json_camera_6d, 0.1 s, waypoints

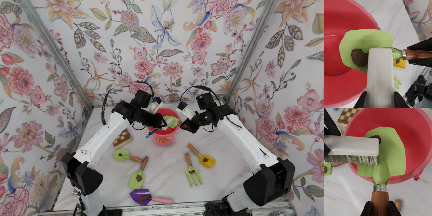R 112 93 704, -56 33 76, 59 -50 64, 22. L 1 82 690, 65 34 68, 73 -1 -69, 33. Camera 822, -3 -68 -73
{"right": {"position": [0.112, 0.093, 0.704], "rotation": [-0.588, -0.805, -0.085, 0.587, -0.496, 0.639], "gripper": 0.022}, "left": {"position": [0.001, 0.082, 0.690], "rotation": [0.224, -0.941, 0.253, 0.726, -0.012, -0.688], "gripper": 0.033}}

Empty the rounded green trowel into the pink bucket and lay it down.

{"right": {"position": [0.112, 0.092, 0.704], "rotation": [-0.583, -0.807, -0.095, 0.584, -0.498, 0.641], "gripper": 0.000}, "left": {"position": [0.001, 0.074, 0.676], "rotation": [0.208, -0.955, 0.213, 0.714, -0.001, -0.700], "gripper": 0.000}}
